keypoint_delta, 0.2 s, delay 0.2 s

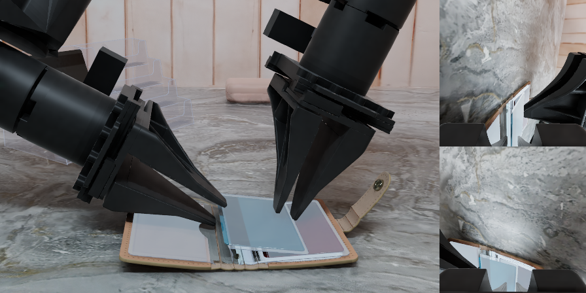R 54 165 405, -42 91 -4, 90 42 10, 12. L -9 164 392, 87 48 6, 48 -88 5, 14. Camera 187, 0 29 96, 100 0 0

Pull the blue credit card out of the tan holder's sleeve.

R501502499499500496508503497 L502503501502495499498503499
